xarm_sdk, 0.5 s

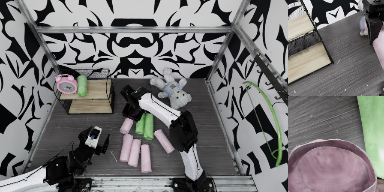R 321 17 120, 7 23 -97, -33 -91 -24, 38. L 204 159 187, 94 -26 -24, -32 -91 -28, 86. Camera -127 -44 899, 62 -2 -79, -1 -100 2
right.set_servo_cartesian([321.2, 16.9, 120.2, -166.0, 0.7, -20.0])
right.set_gripper_position(370)
left.set_servo_cartesian([203.9, 159.3, 187.0, -131.2, -68.4, -66.3])
left.set_gripper_position(844)

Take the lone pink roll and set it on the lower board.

right.set_servo_cartesian([321.2, 16.9, 120.2, -166.0, 0.7, -19.9])
right.set_gripper_position(0)
left.set_servo_cartesian([183.6, 107.9, 142.9, -132.2, -69.5, -66.6])
left.set_gripper_position(850)
